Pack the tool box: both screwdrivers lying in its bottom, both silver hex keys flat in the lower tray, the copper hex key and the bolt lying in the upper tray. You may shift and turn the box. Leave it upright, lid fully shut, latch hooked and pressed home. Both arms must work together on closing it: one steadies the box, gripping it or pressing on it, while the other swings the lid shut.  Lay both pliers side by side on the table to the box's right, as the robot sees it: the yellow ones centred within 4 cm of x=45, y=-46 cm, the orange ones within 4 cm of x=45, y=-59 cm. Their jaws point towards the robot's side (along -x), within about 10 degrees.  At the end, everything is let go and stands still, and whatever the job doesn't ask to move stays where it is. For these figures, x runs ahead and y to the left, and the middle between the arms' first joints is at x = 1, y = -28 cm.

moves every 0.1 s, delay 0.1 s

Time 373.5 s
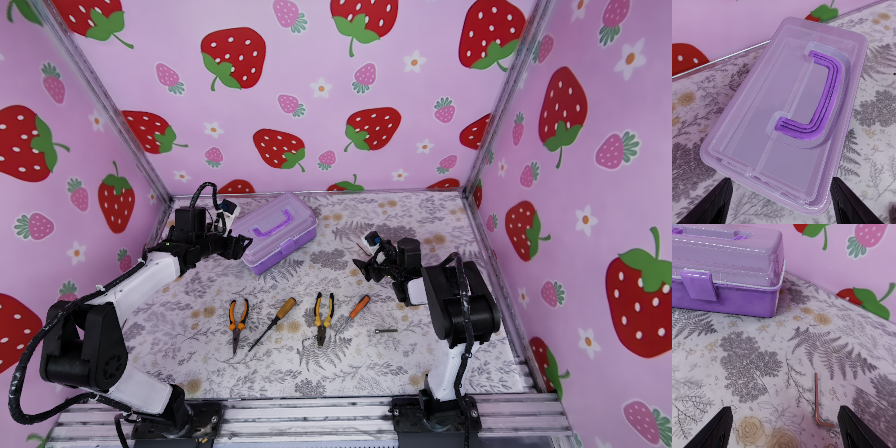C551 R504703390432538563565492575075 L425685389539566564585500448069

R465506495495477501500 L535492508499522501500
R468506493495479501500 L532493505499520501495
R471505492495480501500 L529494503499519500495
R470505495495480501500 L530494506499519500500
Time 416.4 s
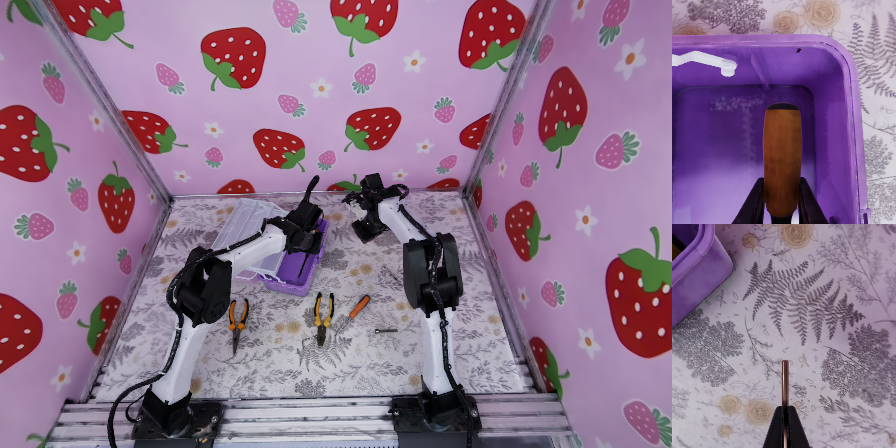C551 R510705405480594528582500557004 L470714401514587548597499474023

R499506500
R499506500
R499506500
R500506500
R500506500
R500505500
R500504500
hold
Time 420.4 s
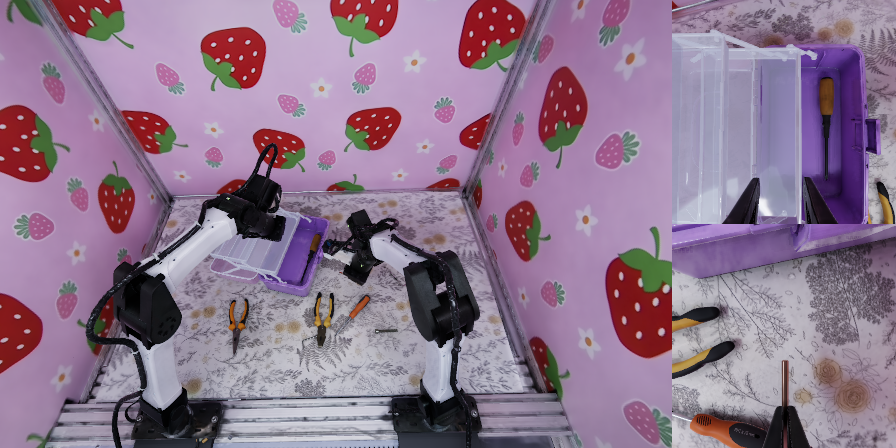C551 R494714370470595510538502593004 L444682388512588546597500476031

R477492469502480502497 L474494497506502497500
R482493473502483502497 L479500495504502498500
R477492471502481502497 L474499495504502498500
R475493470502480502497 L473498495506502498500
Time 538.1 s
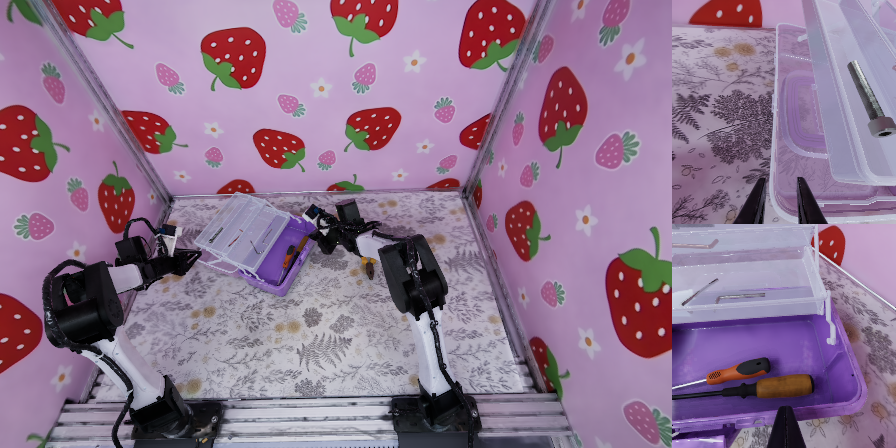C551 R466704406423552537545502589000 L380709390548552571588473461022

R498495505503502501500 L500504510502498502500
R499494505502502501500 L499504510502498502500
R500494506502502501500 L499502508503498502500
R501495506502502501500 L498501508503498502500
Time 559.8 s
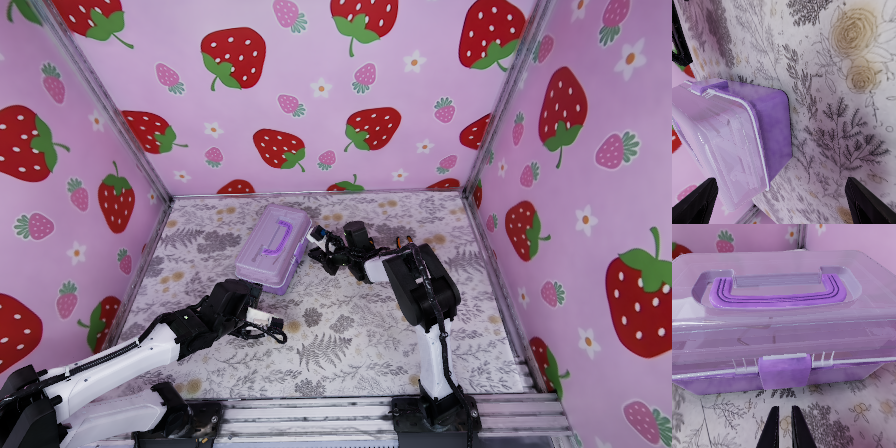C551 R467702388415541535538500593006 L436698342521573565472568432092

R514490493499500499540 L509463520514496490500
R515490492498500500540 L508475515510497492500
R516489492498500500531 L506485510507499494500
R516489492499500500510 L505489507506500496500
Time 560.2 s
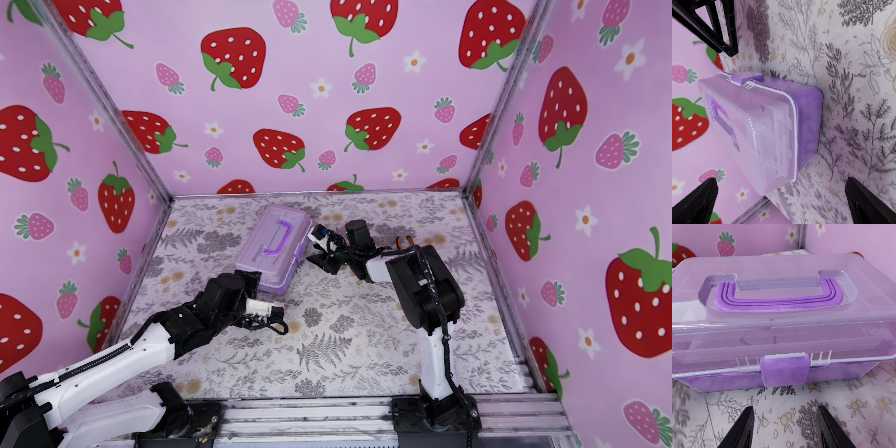C551 R468700388416541535538500593049 L437691346522566572479575438092

R514491493499500500506 L504492505504500497500
R512494493 L503496503
R511496493
R511496493
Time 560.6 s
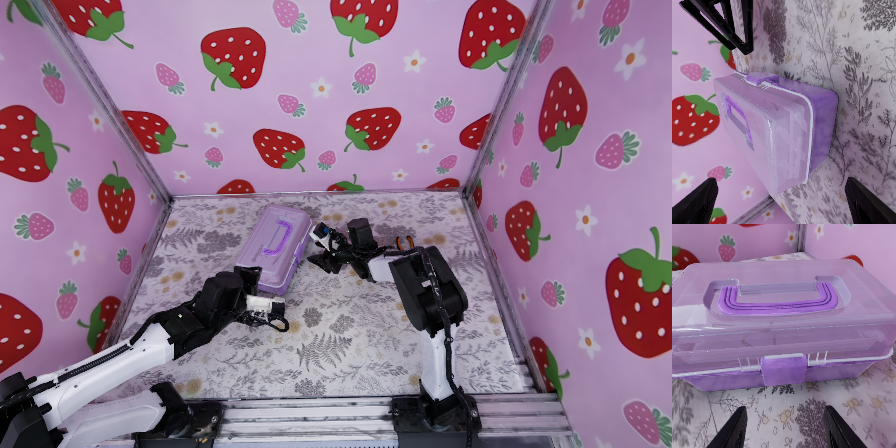C551 R469699388415540535538500593055 L438689347524562575481578441092

R511496493 L500503499
R509495495 L500503499
R505496498 L500503499
R502500498 L500503499
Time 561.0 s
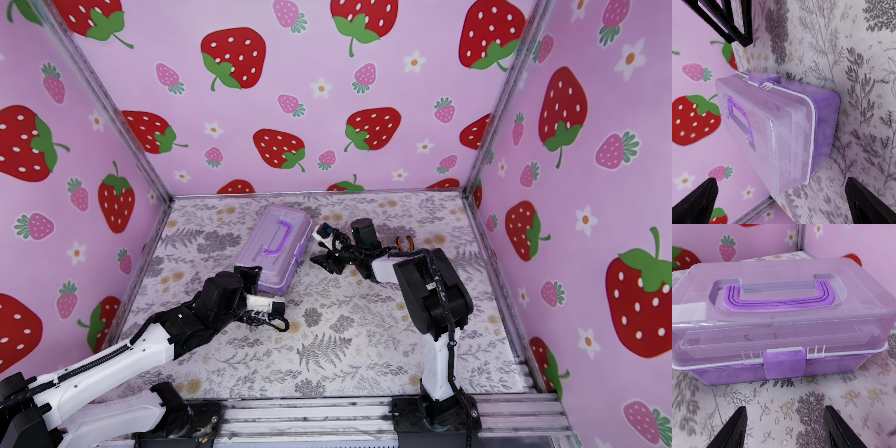C551 R472697387415541535538500592055 L438689347524562575481579441092

R501503498 L500503499
R501503499 L499503499
L499503499
L499503499
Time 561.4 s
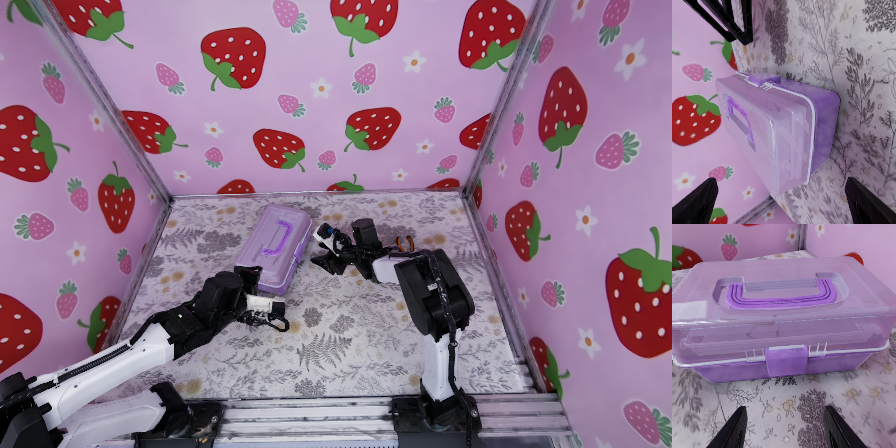C551 R472698386415541534538501593055 L438689347524562575481578441092

L499503499
L501488502498497497500
L502474506496494493500
L502471506496494493500
L503475510495491489495
L503488510492488487495
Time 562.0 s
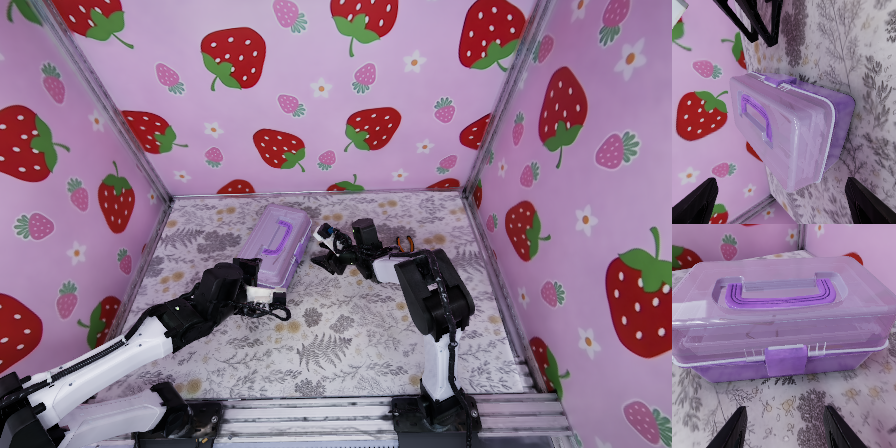C551 R472698386415541534538501593055 L440680350525560576490580440090

L503496513490485484495
L504495515490483481500
L504493516491482479495
L505492517491482478500
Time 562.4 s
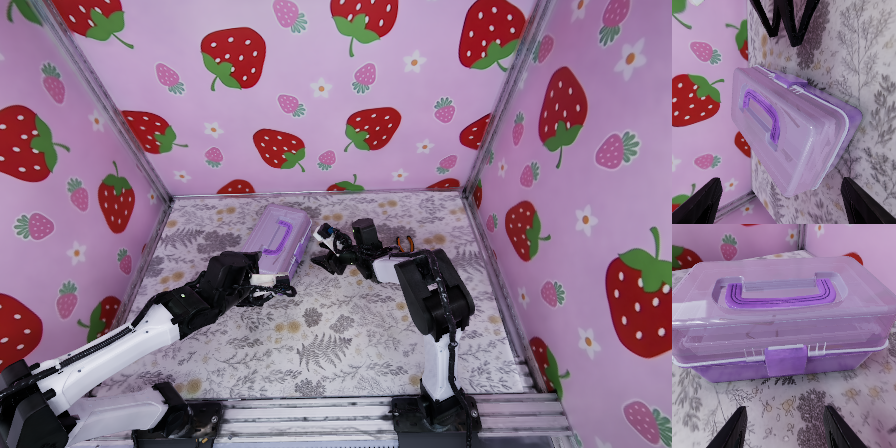C551 R472698386415541534538501593055 L442679355522563574510574434085

L506495517491483478495
L506498517491483478500
L506501517491483478500
L507500517491482478500
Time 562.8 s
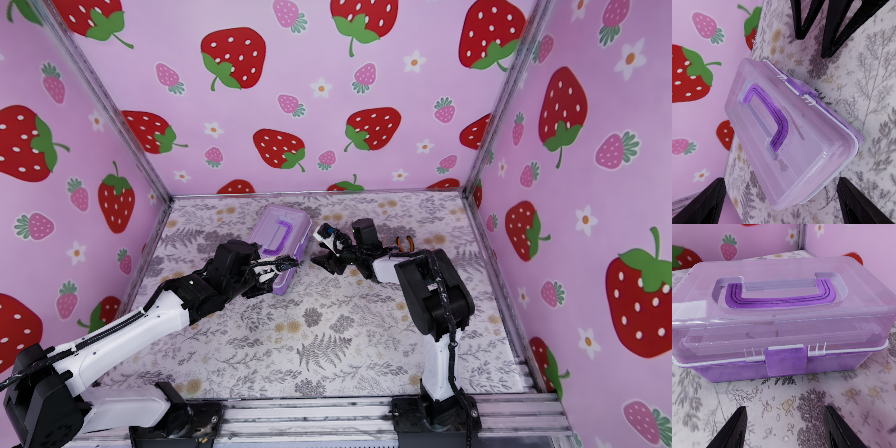C551 R472698386415541534538501593055 L444679360521565573535565432080

R496506503500498500486 L508498519492482477494
R493513505500497500486 L508496520493482477494
R489519508500496500478 L508497520493482477494
R487523510500495500486 L508497520493482477500
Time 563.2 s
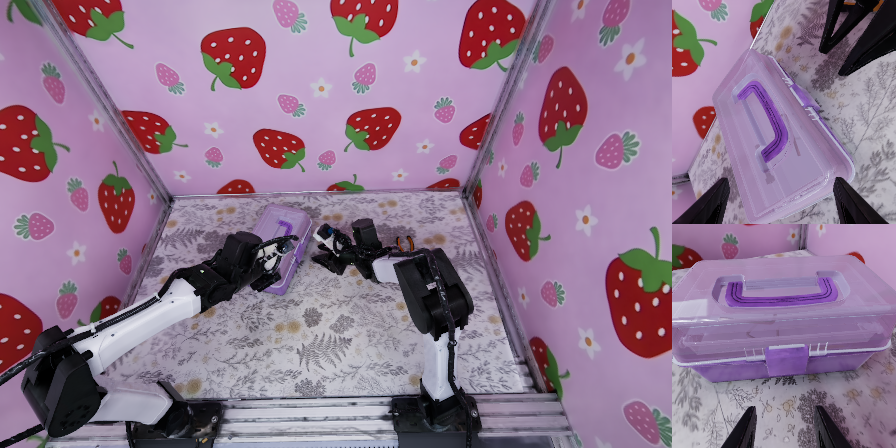C551 R471701387415542533536501593035 L447681366520567571557551436074

R485522510501495500478 L509498521494482477495
R485519509502495500485 L509500521494482476500
R485518509503495501478 L509501522494482476495
R483519509502494501486 L509502522494482476500
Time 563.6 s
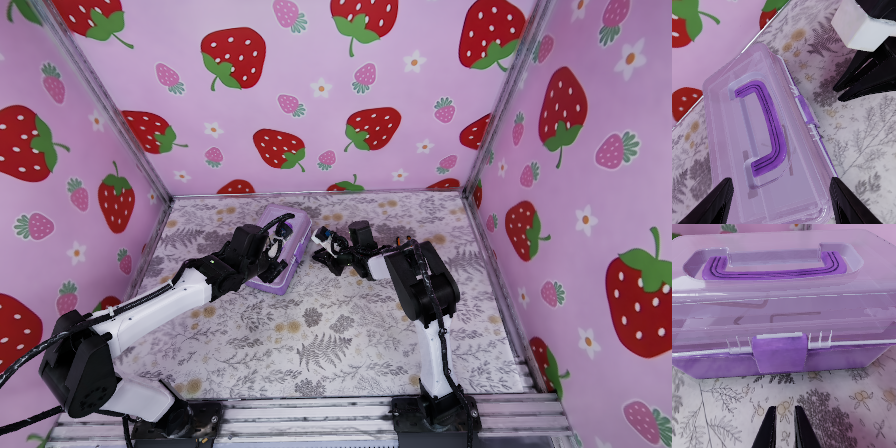C551 R469708390415542530534502594003 L449683371521569570576533444068

R485514505502495501500 L509500523495482477500
R488508502502496500500 L509500523495482477500
R491502499502497501500 L510500523495482477495
R492500500501497501500 L509501523494482477495
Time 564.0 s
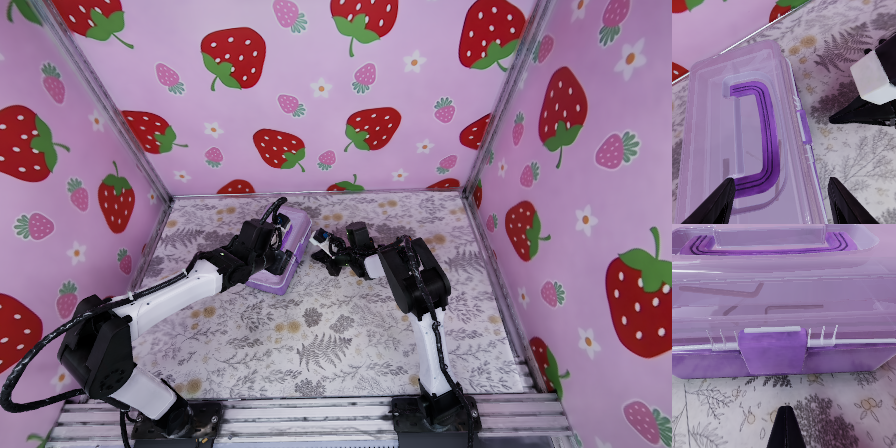C551 R467711391414542529532501595000 L452686377521570569590514458065

R492500500501497501500 L508505520496487482500
R492501499 L506508517498492488500
R494503499 L504509513500496493500
R496505498 L504508511501498495500
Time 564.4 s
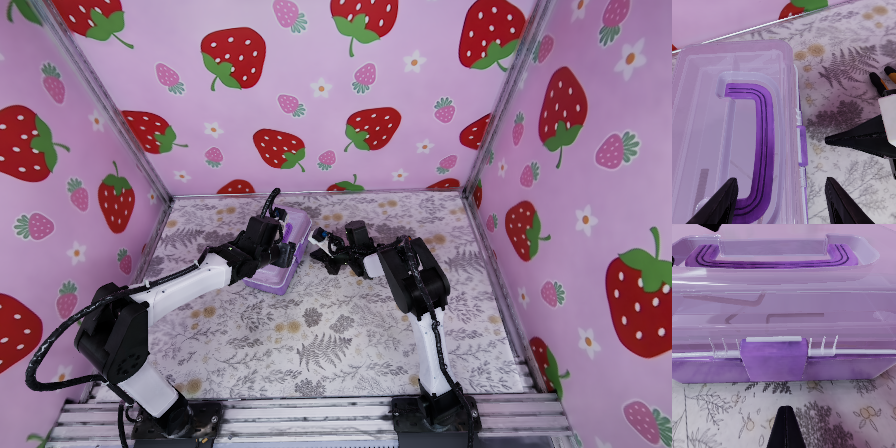C551 R466710391413541527530500595000 L454690382522570568595502468063

R499504499 L503506510502499496500
L501506508501499497500
L500509507
L499509505
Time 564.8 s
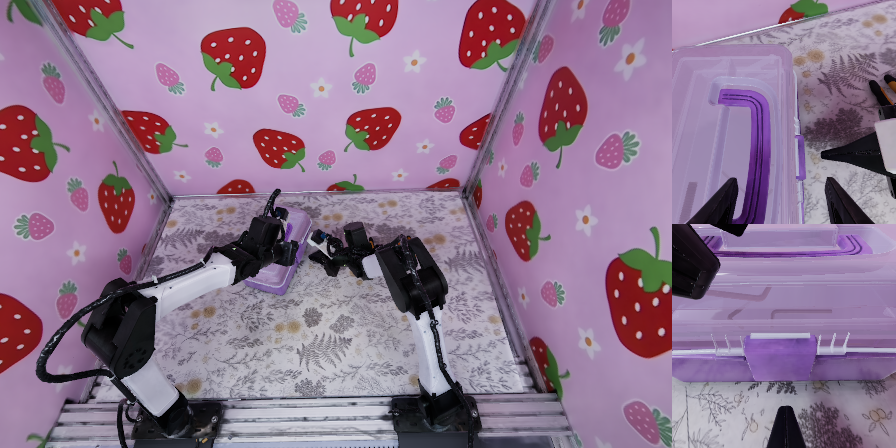C551 R465712391413541526529501596000 L455691384523568570595500469063

L499510504
L499510504
L498509503
L498509503
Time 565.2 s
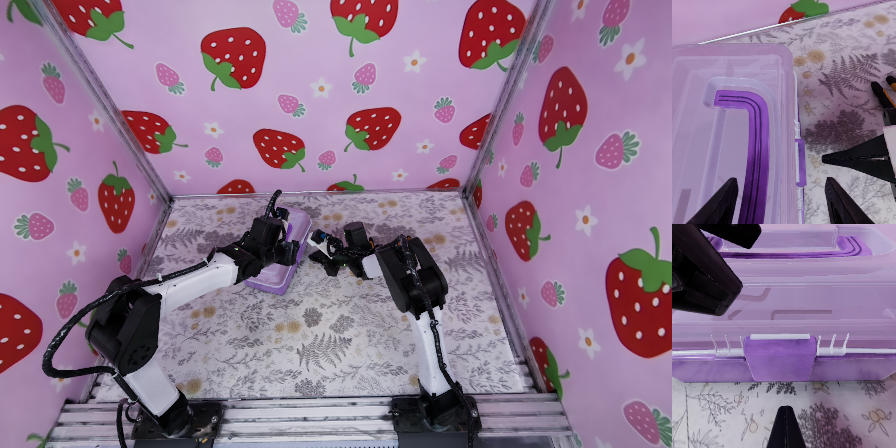C551 R465711391413541526529501596000 L455692385523568570595499469063

L497507501
L497507501
L497507500
L497507500
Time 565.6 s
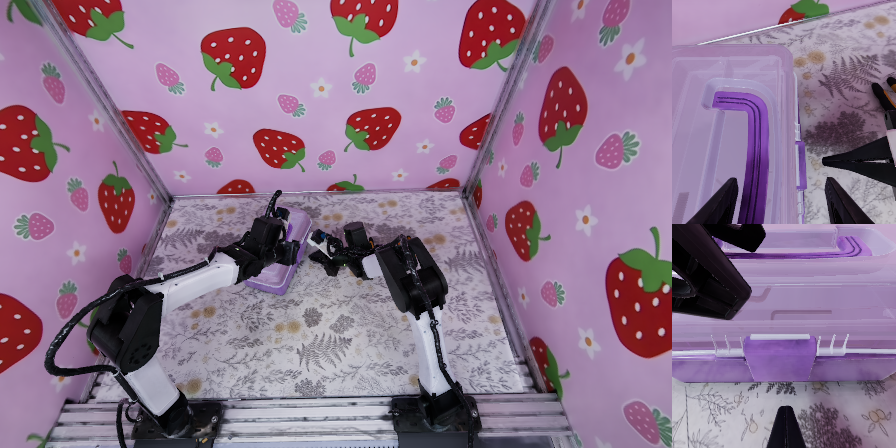C551 R465711391413541526529501596000 L455692386523567570595499469063

L497507500
L498506499
L500504499
L500504498
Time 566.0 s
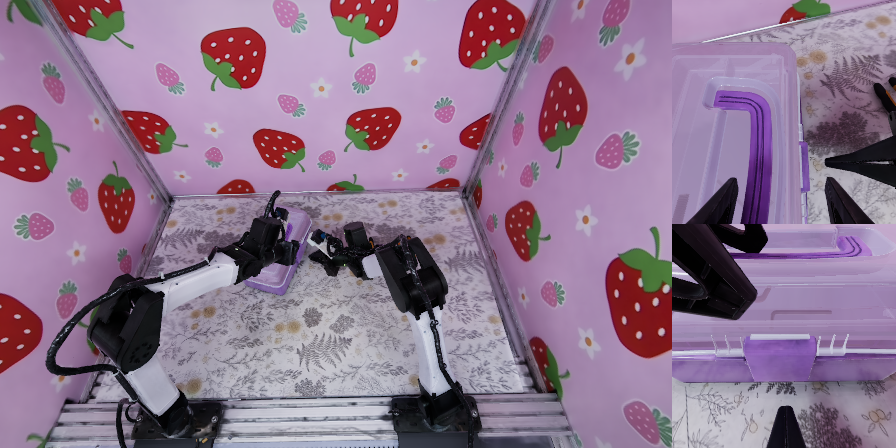C551 R465711391413541526529501596000 L455693386524567570595498469063

L499503498499500501460
L499504498499500501460
L501504497499501501460
L501504497499501501460
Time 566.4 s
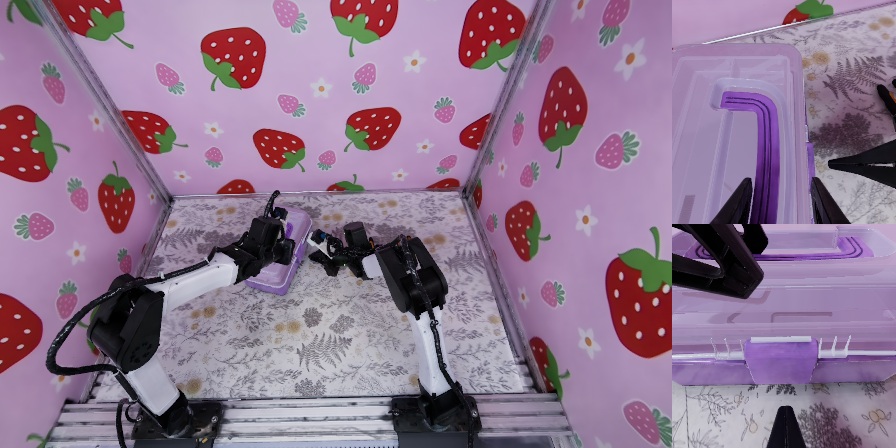C551 R465711391413541526529501596000 L454693387523567571595499470042

L501503497499501501460
L500504497499501501460
L500503498
L499503498
L500503498
L500503498
L500503498
L499503498
L499503498
L499503498
L500503498
L500503498
L499503498
L499503498
L499503498
R494500502 L500504498
R489501503500498500500 L499505498
R485501504 L500505498
R483506503 L499506498
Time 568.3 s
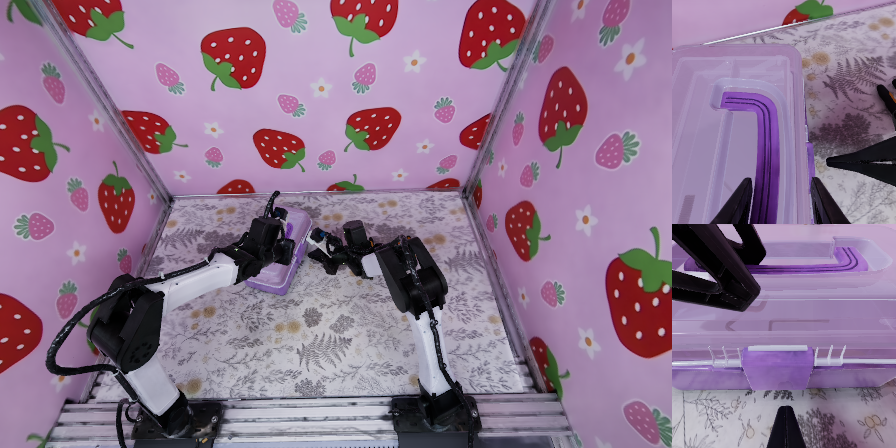C551 R463709393412539527529498596000 L454693387523567571595499470042

R486512499497499498500 L500506498
R488513499496500498500 L500506498
R491512500496501498500 L501506498
R491511501496501498500 L500506498
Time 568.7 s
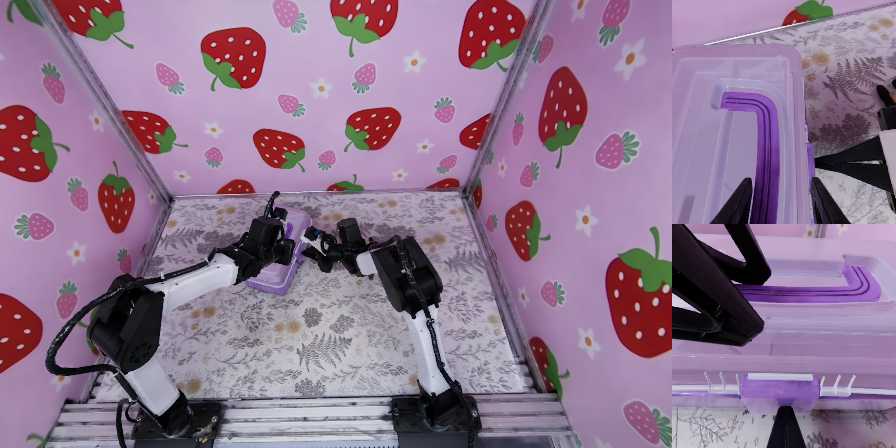C551 R460709393411539525527498596000 L454693387523567571595499470042

R490511501497501498500 L500506498
R490511500497501498500 L501506497
R489510499497501498500 L502506497
R489510499497501498500 L502506497
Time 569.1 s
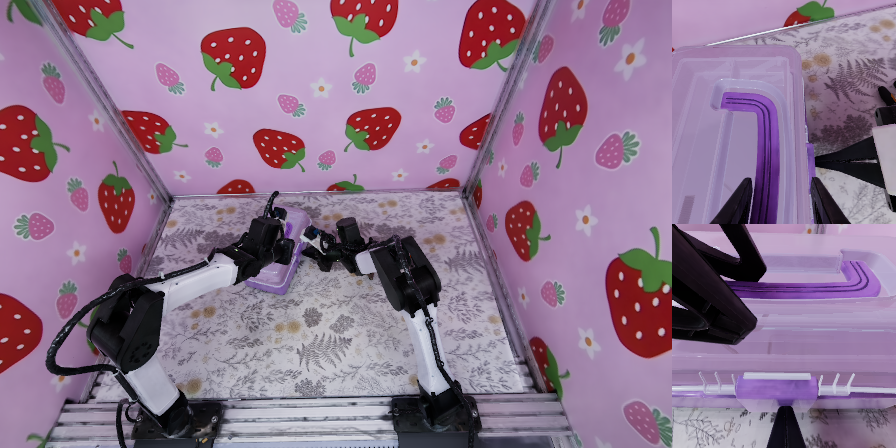C551 R460710394412539525527499596000 L454693387522566572596499471042

R489510499498501498500 L502506496
R489509498 L502506496
R490509498 L503506496
R490509498 L503506496
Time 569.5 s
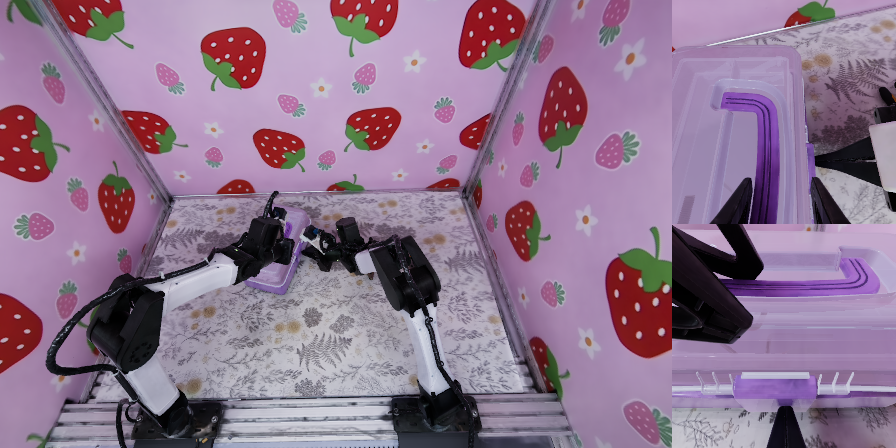C551 R459710394412540525527499596000 L453693387522566572596499471042

R490509498 L503506496
R490508497 L503506496497501501490
R495504495 L503506496497502500490
R498501494 L503506495497502500490
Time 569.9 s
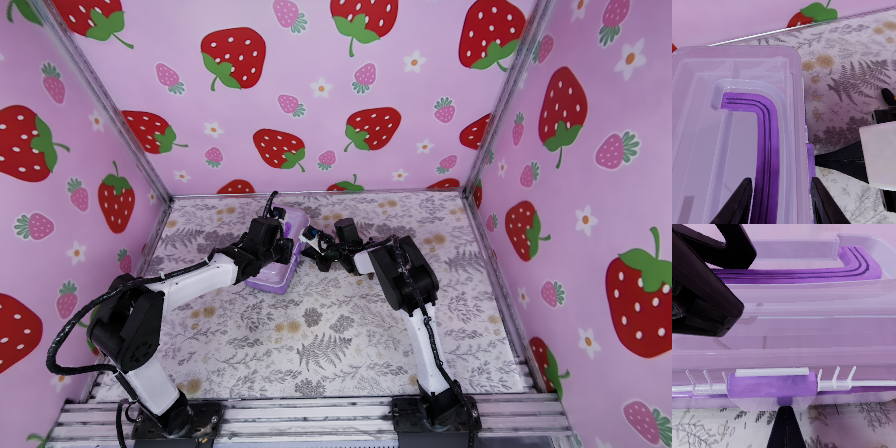C551 R459712395413541527529499596000 L453693387521566572596499472042

R508491490 L503505495497502501490
R516484488 L502504496497502501490
R518482487 L502504495497502500490
R519476489 L503504495497502500490
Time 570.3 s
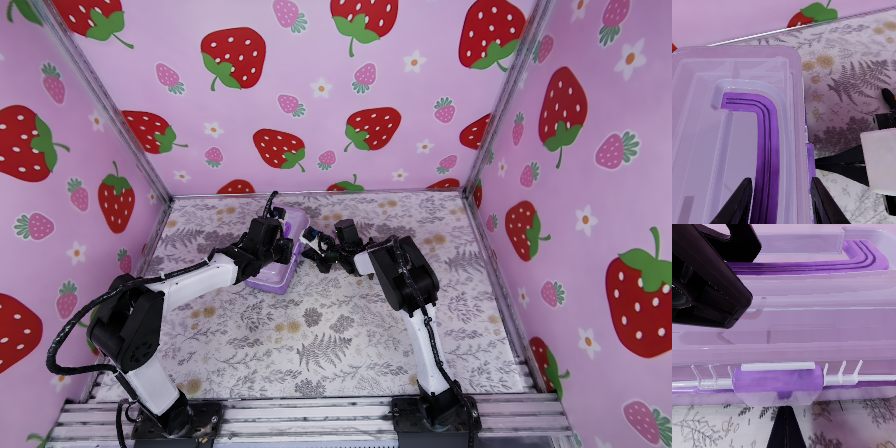C551 R460711392413542525528500596000 L453693387521566572596499472042

R519473492 L502503496497502501490
R521476492 L502503496497502501490
R523479492 L502503495497502500490
R521482492498500500514 L502503496497502500490
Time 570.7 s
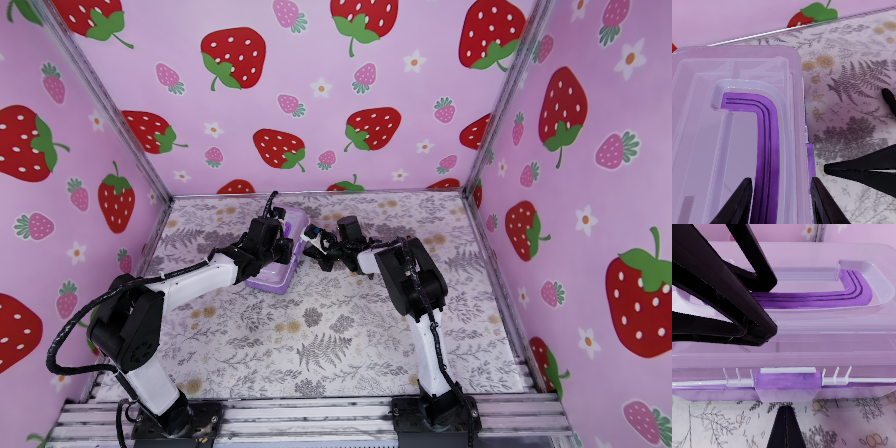C551 R462705392413541526528499596000 L453693387521566572596499472042

R519483492498499500508 L503503496497502500490
R518485492498499500505 L503503496497502501490
R518486492499499500540 L502503496497502500490
R517486492499499501540 L502503496497502500490
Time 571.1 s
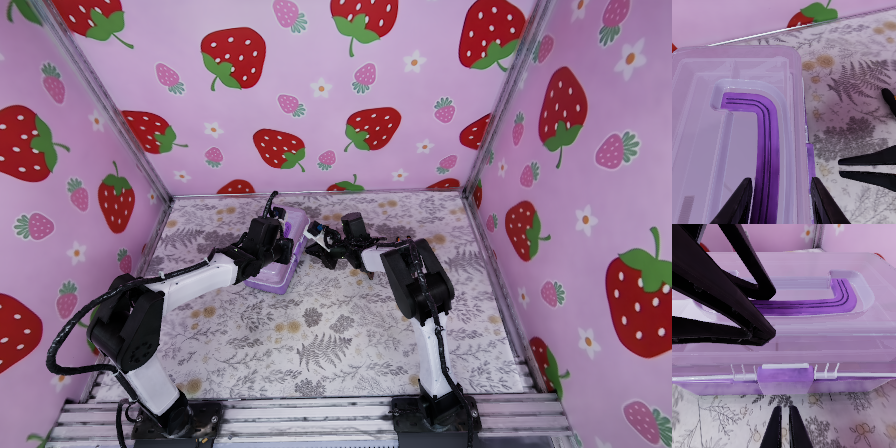C551 R464702391413542525528499596026 L453693387521566572596499472042

R517485492499499501529 L502503496497502500490
R516486492499499501508 L502503496498502500490
R515489493499500500505 L502502497
R513491493 L502502497
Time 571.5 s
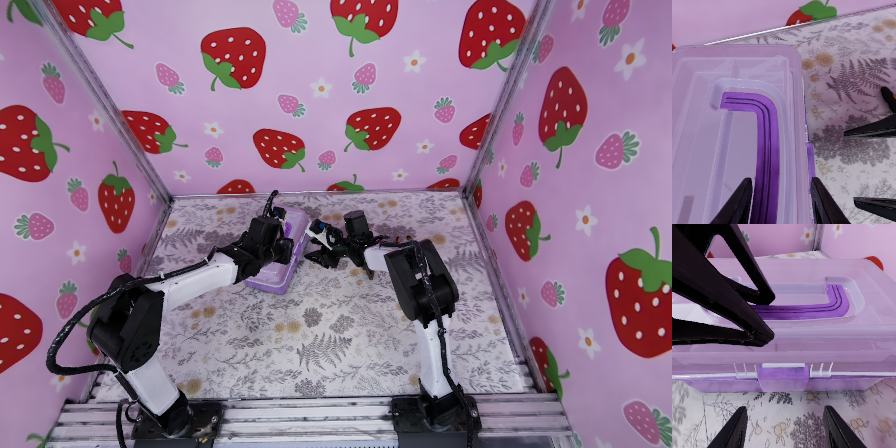C551 R466700391413542525528499596055 L453693387522567571596499472042

R512493493 L502502497
R512494493 L501502497
R512494494 L501502497
R510493496 L501502497
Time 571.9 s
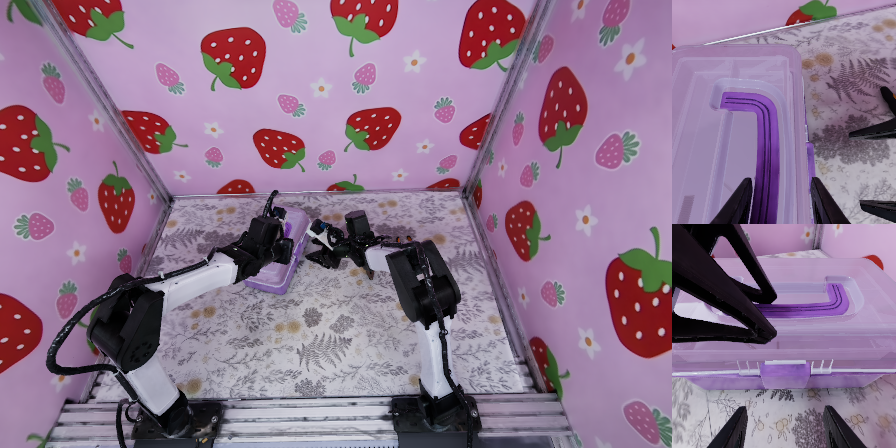C551 R467699390413542525528500596055 L453693387522567571596499472042

R506494498 L501502497
R502499498 L501502497
R500502497 L501502497
R500503498 L501502497
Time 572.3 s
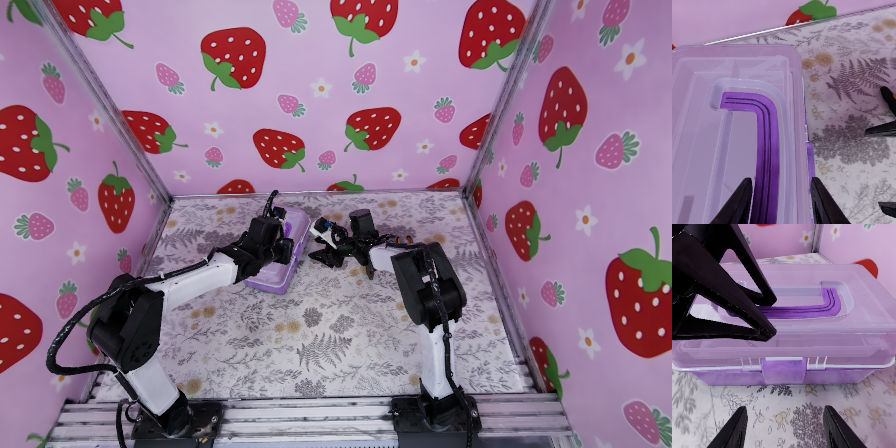C551 R469697389413542525528500596055 L453693387522567571596499471042

L501502497
L501502497
L501502497
L501502497
L501502497499501500518
L501502497499501500518
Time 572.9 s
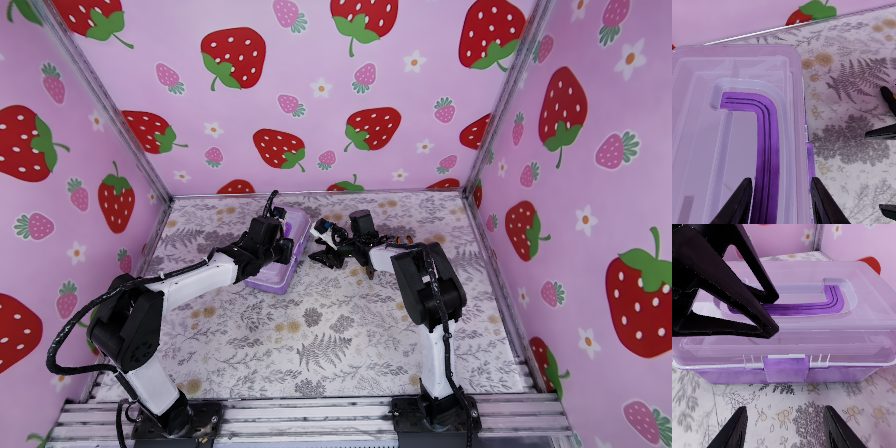C551 R469698389413542525527500596055 L453693387522567571596499471042

L501502497499501500517
L495502500
L494502501500497501500
L494502501500497501500
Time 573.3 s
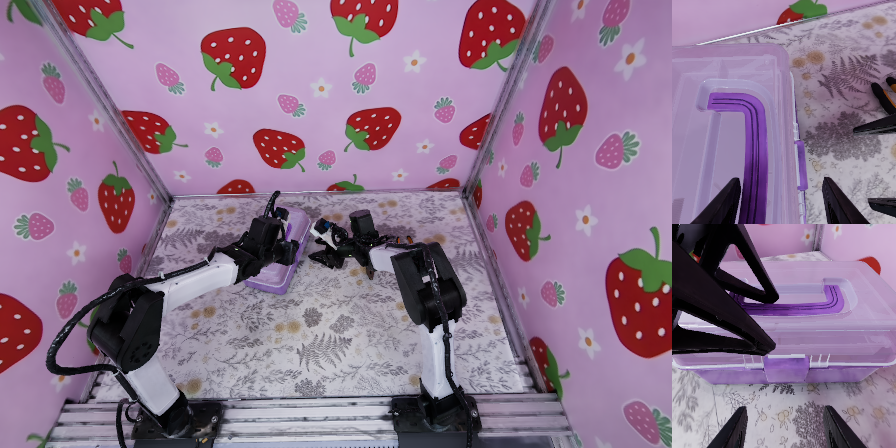C551 R469698389413542525527500596055 L455693386525567570595499468059

L494502501500497501500
L492491496500497501500
L491480491499497501500
L488470482500496501500
L485459477501495500500
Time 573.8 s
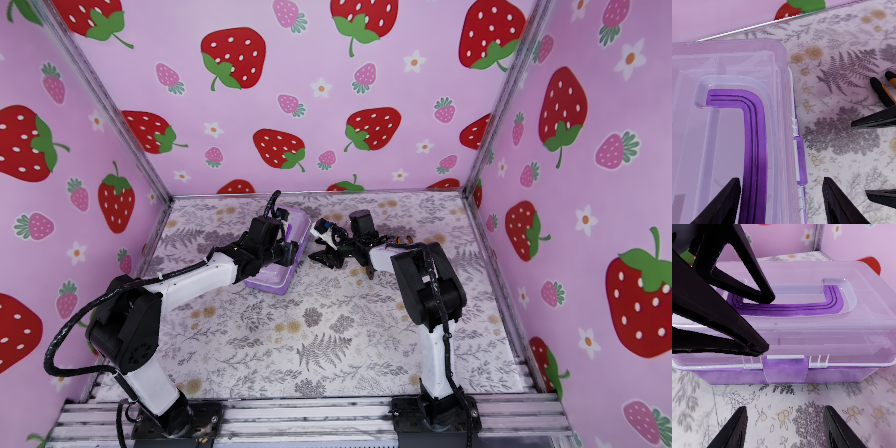C551 R469698389413542525527500596055 L454693383525571566594499466059

L485454476505494499500
L485452480509494497500
L484453488512492496500
L485456504514490496500
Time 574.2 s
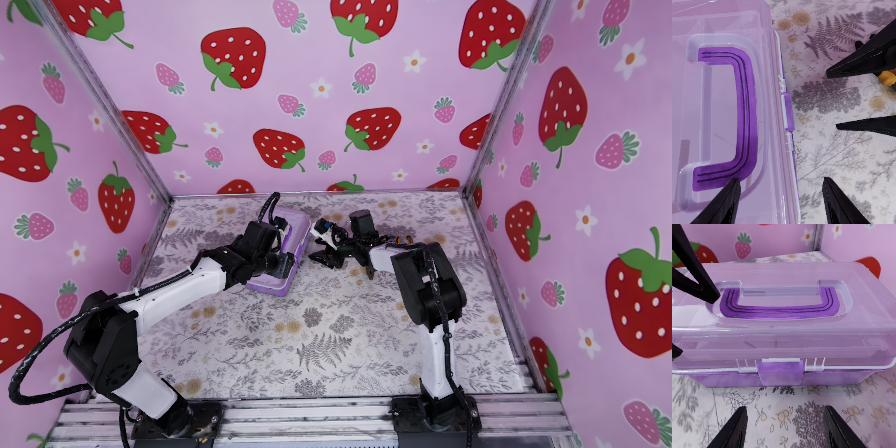C551 R469698389413542525527500596055 L453690369526578557592498461059

L486456510516489495500
L488456512517489495500
L488455512518490495500
L488453515519489495500
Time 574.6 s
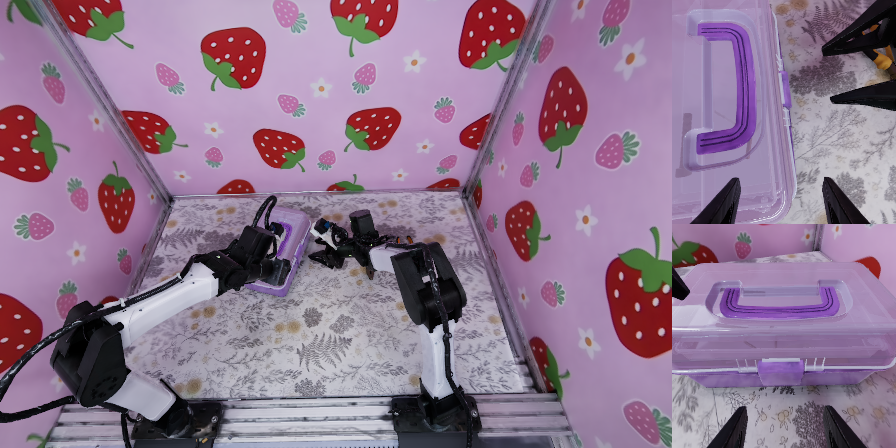C551 R469698389413542525527500596055 L451689364526580555592497461059

L488453517519489495500
L488455517519489495500
L488456517519489495500
L488456517519489495500
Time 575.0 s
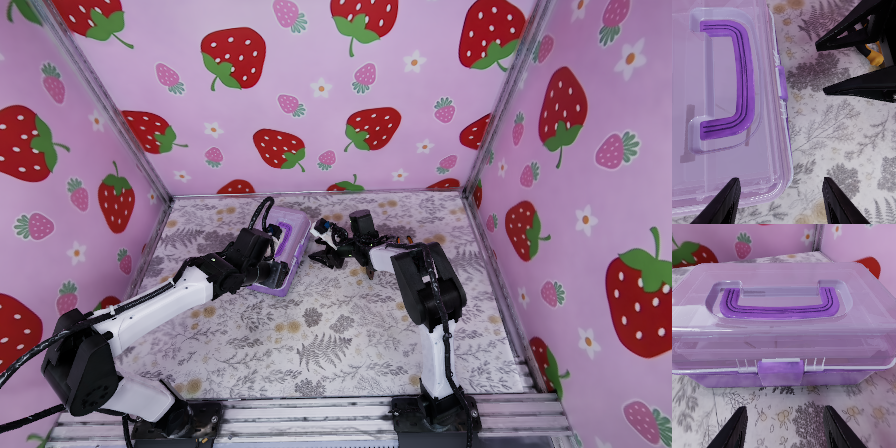C551 R469698389413542525527500596055 L451687362526580554592497460059

L488457521519488495500
L489458524519488495500
L490459525519488495500
L490459526519488496500
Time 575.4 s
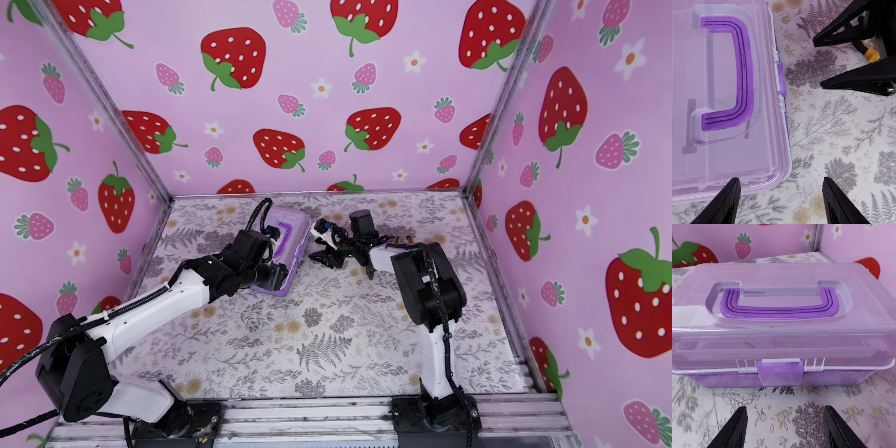C551 R469698389413542525527500596055 L450686360526580554592496461059

L490459526519488496500
L490459526520488495500
L491460526519489495500
L494466525517491496500
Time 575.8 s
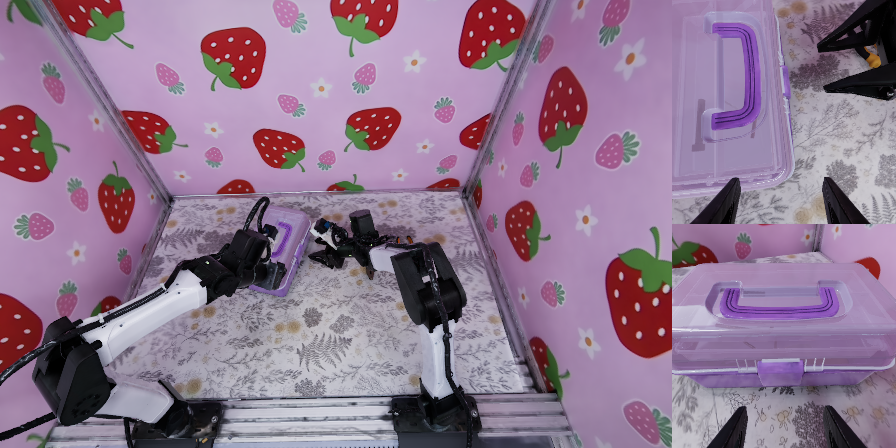C551 R469698389413542525527500596055 L449682361526576559593497464059

L496477521513493498500
L499485517510495499500
L500488513507496499500
L501492509505498499500
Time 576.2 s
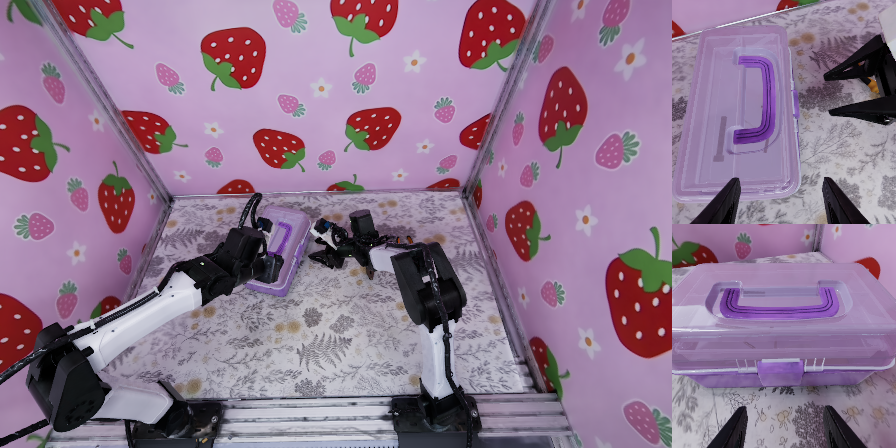C551 R469698389413542525527500596055 L448678365523570568595499469059

L502495506503499499500
L502497503
L502499501
hold
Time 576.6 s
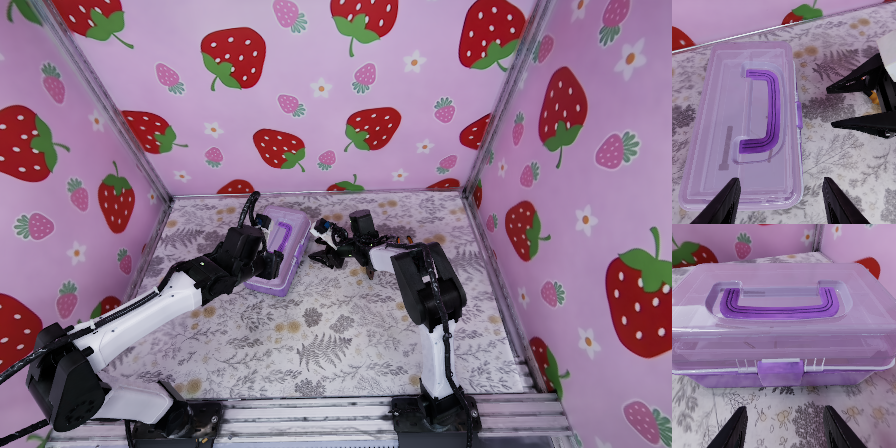C551 R469698389413542525527500596055 L448676366523568570595499470059

hold
hold
hold
hold
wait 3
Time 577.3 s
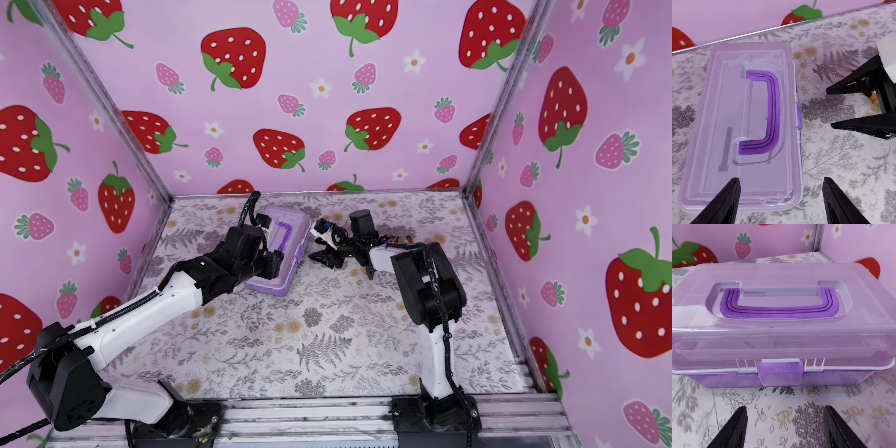C551 R469698389413542525527500596055 L448676367523568570595499470059

hold
hold
hold
hold
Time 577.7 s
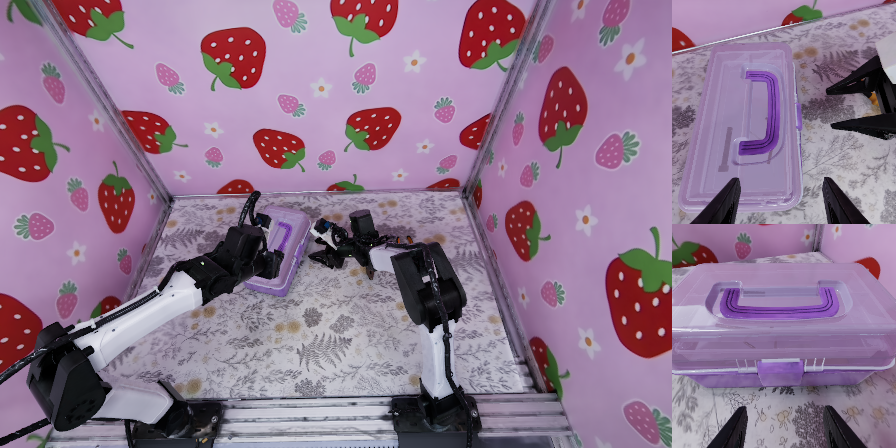C551 R469698389413542525527500596055 L448676367523568570595499470059

hold
hold
hold
hold
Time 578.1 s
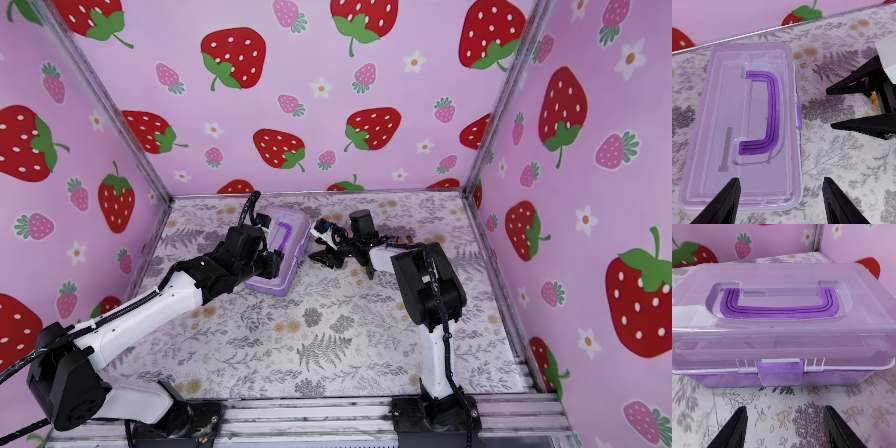C551 R469698389413542525527500596055 L448676367523568570595499470059

done
